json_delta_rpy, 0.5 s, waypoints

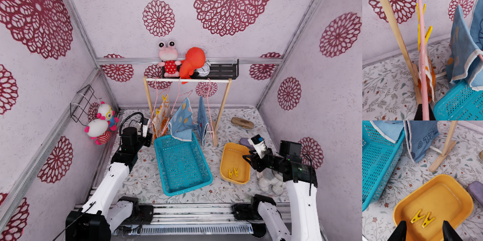R 200 -258 246, 62 41 -67, 54 -84 -2, 42. L 352 237 246, 89 -24 -38, -31 -94 -14, 3. Camera -129 63 896, 64 0 -76, -1 -100 0

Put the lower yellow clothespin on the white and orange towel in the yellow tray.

{"right": {"position": {"x": 31.8, "y": 97.6, "z": 123.2}, "rotation": {"roll": 8.6, "pitch": -11.9, "yaw": -5.9}, "grip": 0.46}, "left": {"position": {"x": -18.8, "y": 6.2, "z": 52.2}, "rotation": {"roll": 0.1, "pitch": 1.0, "yaw": 3.9}, "grip": 0.00}}
